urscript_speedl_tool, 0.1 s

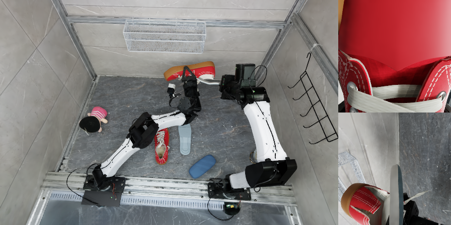R 237 601 557, -19 61 77, -10 77 -63, 3. L 87 618 653, -20 -37 91, -17 -90 -40, 85. Camera 938, 0 83 56, 100 0 0

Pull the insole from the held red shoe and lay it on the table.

speedl(in_tool([-0.003, 0.011, -0.003, 0.02, -0.02, 0.05]), a=5) # right
rq_move(255) # right
speedl(in_tool([-0.001, -0.005, -0.004, 0.00, 0.00, 0.00]), a=5) # left
rq_move(132) # left
